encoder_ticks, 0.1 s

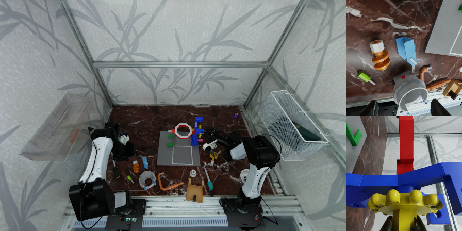R joints 5 113 33 83 -53 -87, 384 -136 139, 54 84 2, -1 -2 100, 24. L joints 11 76 66 -80 21 -3, 211 281 161, 4 -35 -94, 22 -91 35, 56. Camera -111 61 894, 64 -1 -77, -1 -100 0
2101,3330,2428,2990,1443,1053,24,2169,2916,2798,1135,2283,2011,56

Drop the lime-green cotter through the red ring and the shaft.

2101,3330,2428,2990,1443,1053,0,2210,2925,2755,1147,2202,1890,56
